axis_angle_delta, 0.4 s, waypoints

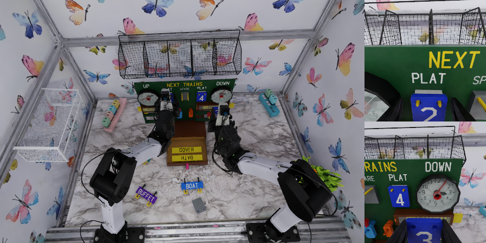R 434 -117 261, 100 0 1, 0 -100 -1, 43. L 517 98 259, 100 1 1, 1 -100 0, 59. Camera -89 36 945, 57 0 -82, -3 -100 -2

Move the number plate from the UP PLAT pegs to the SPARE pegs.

right position: 0.1 0.0 0.0; rotation: -0.19 0.10 -0.98 0.6; gripper: 3.2
left position: 0.6 -0.2 -0.4; rotation: 0.53 0.58 -0.62 1.9; gripper: 6.0
